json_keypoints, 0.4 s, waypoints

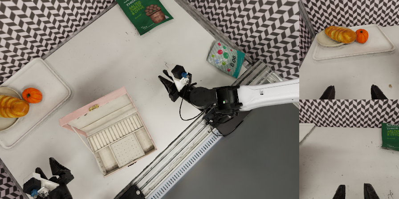R 264 -160 167, 95 12 -29, 11 -99 -3, 21. L 302 356 152, 96 -2 -27, -4 -100 -7, 44. Camera 155 17 752, 13 -13 -98, -67 -74 1
{"right": {"points": [150.3, -173.7, 201.0, 262.1, -139.6, 167.1, 266.7, -180.0, 166.1]}, "left": {"points": [186.0, 358.4, 184.0, 300.3, 323.6, 149.8, 303.0, 387.8, 154.3]}}

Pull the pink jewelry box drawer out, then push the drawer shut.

{"right": {"points": [114.3, -137.1, 221.5, 226.4, -109.6, 182.9, 228.5, -149.8, 181.4]}, "left": {"points": [171.5, 370.8, 199.4, 272.1, 315.0, 152.6, 288.5, 376.7, 158.1]}}
